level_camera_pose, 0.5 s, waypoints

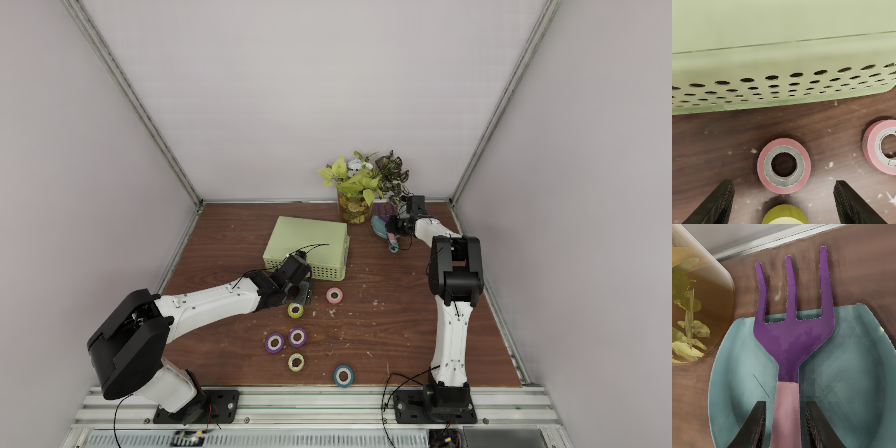R 211 765 638, -26 76 60, 94 33 -1, 28. L -129 739 359, 14 86 48, 97 -1 -26, 72. Camera 796, -1 76 65, 100 1 0
R553691410474576560594533499028 L468685340514586548597499474072

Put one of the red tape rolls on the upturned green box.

R553691410474575560594533499028 L467687339514586548597499474071
